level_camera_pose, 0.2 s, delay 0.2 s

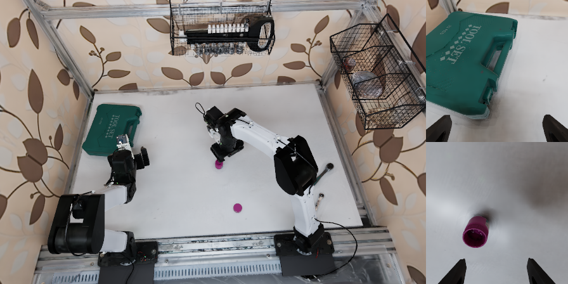R 45 889 456, -2 100 3, 83 0 56, 63. L -333 885 473, -22 49 84, 97 4 23, 94. Camera 964, -1 86 50, 100 1 0
R511722364498600503583500556063 L417721368478549584597504523094

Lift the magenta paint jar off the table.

R511723362501600499582500558062
